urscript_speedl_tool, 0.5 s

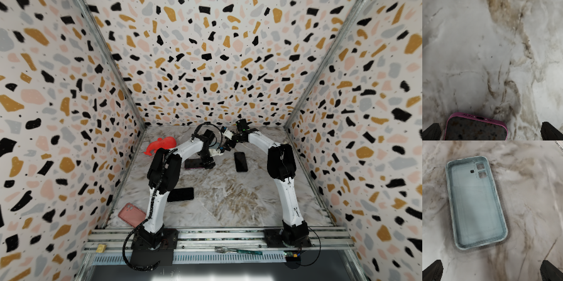R 100 736 595, -65 71 28, 40 1 92, 93. L -5 753 454, 20 97 10, 34 3 -94, 93. Camera 794, 1 77 64, 100 -1 0

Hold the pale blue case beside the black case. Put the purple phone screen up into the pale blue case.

speedl(in_tool([0.021, -0.006, 0.021, 0.16, 0.13, -0.14]), a=5) # right
rq_move(1) # right
speedl(in_tool([-0.036, -0.024, -0.004, -0.06, -0.12, 0.23]), a=5) # left
rq_move(0) # left
